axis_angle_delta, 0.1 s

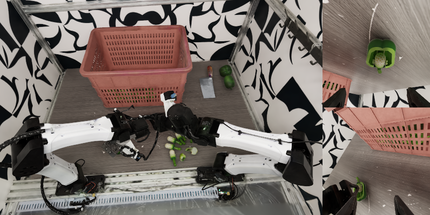R 200 -39 219, 63 61 -47, 40 -78 -47, 51. L 153 139 108, 33 31 -89, -74 67 -4, 84. Camera -186 -45 841, 57 -3 -82, -7 -100 -2

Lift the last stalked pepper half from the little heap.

right position: -0.1 0.0 -0.2; rotation: -0.58 0.51 0.63 0.7; gripper: 5.2
left position: 0.1 1.0 -1.9; rotation: 0.88 0.15 -0.46 2.8; gripper: 8.4
